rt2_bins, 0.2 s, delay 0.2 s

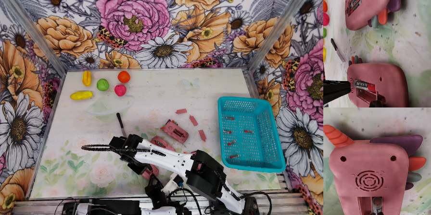R 173 70 47, -7 -9 -99, 78 -63 1, 3. L 123 34 32, 83 24 -50, -40 -38 -84, 0. Camera 31 6 843, 48 -2 -88, -3 -100 1

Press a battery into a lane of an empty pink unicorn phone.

0 125 125 125 128 128 128 245 128 128 128 128 128 128 255
